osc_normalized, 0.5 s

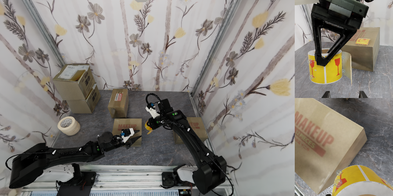R 265 -121 218, 27 54 -80, 58 -75 -31, 19. L 194 -55 216, 42 -90 -9, -90 -41 -14, 30. Camera -111 -86 883, 67 -2 -75, 0 -100 3

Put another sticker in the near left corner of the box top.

[0.000, 0.000, 0.001, 0.004, 0.006, 0.006, 1.00, 0.000, 0.000, -0.002, 0.002, 0.004, 0.000, 0.35]
